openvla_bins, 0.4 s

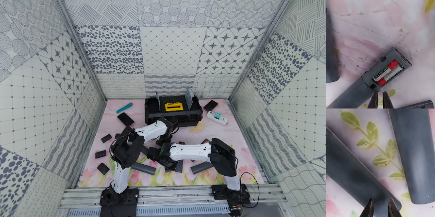R 38 342 815, 11 51 85, 88 34 -32, 16. L 4 244 877, -4 64 77, 55 -63 55, 5. Camera 877, 2 -65 -76

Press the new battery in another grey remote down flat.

193 108 111 124 127 136 14 128 128 128 128 128 128 14
